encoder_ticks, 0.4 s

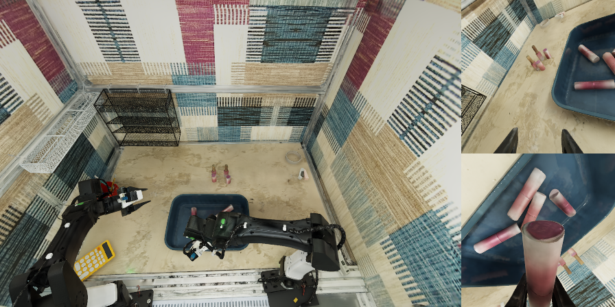R joints 71 85 70 -59 27 -63, 177 -37 161, 50 9 -86, 65 61 44, 24. L joints 10 77 54 -33 60 86, 322 217 200, 43 -80 -43, -85 -19 -50, 45. Camera -116 -48 911, 65 -10 -75, -14 -99 2
2858,3011,2843,1379,2360,1333,24,2164,2924,2665,1668,2726,3030,45

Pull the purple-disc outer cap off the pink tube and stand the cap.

2918,2902,2777,1420,2494,1530,0,2068,2858,2625,1720,2821,2993,44
